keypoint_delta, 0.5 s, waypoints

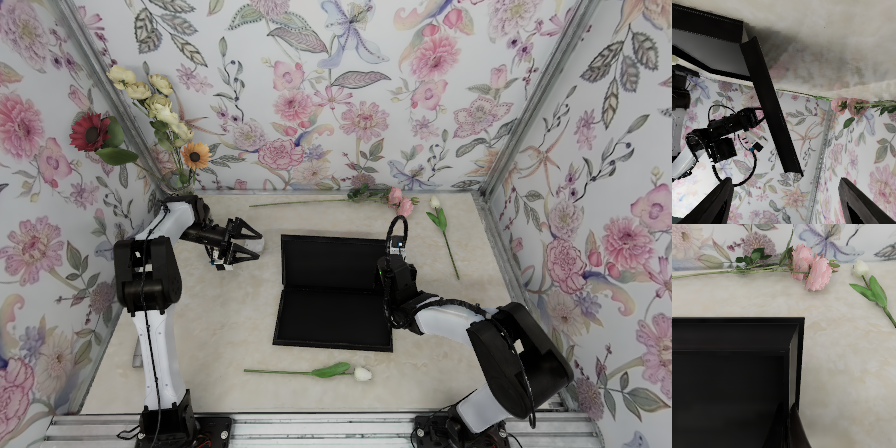R 156 781 494, 5 50 86, 100 0 -6, 2. L -214 748 529, 93 38 -2, -6 19 98, 76. Camera 883, 0 78 63, 100 -1 0

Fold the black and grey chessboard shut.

R492515481509434526499434526 L500500500501500495500502504
